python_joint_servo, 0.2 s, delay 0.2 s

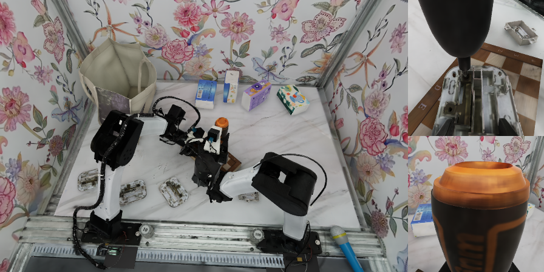R joints 63 107 45 67 84 -7, 307 -58 182, 94 -35 1, -35 -94 4, 40. L joints -24 123 74 -24 64 72, 316 -1 48, -25 -87 -43, -96 28 0, 42. Camera -150 -14 859, 55 2 -83, 4 -100 0
right.servo_j([1.105, 1.874, 0.791, 1.168, 1.467, -0.118])
right.gripper.move(0.040)
left.servo_j([-0.416, 2.155, 1.297, -0.417, 1.122, 1.249])
left.gripper.move(0.042)

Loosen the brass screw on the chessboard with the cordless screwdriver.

right.servo_j([1.001, 1.599, 0.443, 1.043, 0.789, -0.014])
right.gripper.move(0.000)
left.gripper.move(0.031)
